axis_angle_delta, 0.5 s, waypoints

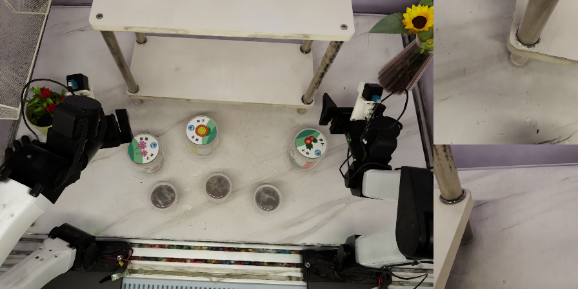R 390 -306 112, 96 10 -25, 8 -99 -8, 93. L 272 250 192, 71 3 -70, 14 -99 10, 93. Camera -41 -5 868, 36 1 -93, 4 -100 0

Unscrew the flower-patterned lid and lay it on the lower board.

right position: -9.3 9.7 6.3; rotation: 0.06 -0.18 0.98 41.3
left position: -1.9 -9.4 -0.4; rotation: 0.13 0.06 -0.99 33.2
